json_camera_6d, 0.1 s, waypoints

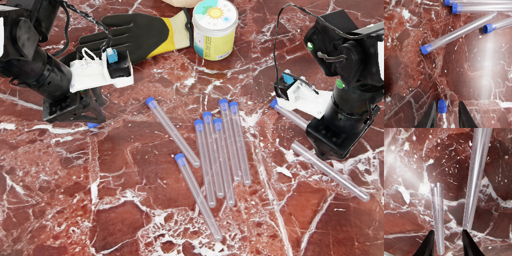R 220 30 750, 1 51 86, 67 -64 37, 34. L -155 -30 765, 47 39 79, 13 86 -50, 29. Camera 708, 0 -51 -86
{"right": {"position": [0.220, 0.030, 0.750], "rotation": [-0.745, -0.569, 0.347, 0.667, -0.644, 0.375], "gripper": 0.034}, "left": {"position": [-0.155, -0.030, 0.765], "rotation": [0.872, -0.336, -0.355, 0.128, 0.858, -0.497], "gripper": 0.029}}

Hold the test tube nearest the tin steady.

{"right": {"position": [0.222, 0.054, 0.747], "rotation": [-0.744, -0.577, 0.337, 0.668, -0.643, 0.375], "gripper": 0.035}, "left": {"position": [-0.179, -0.023, 0.773], "rotation": [0.890, -0.369, -0.267, 0.195, 0.839, -0.507], "gripper": 0.030}}
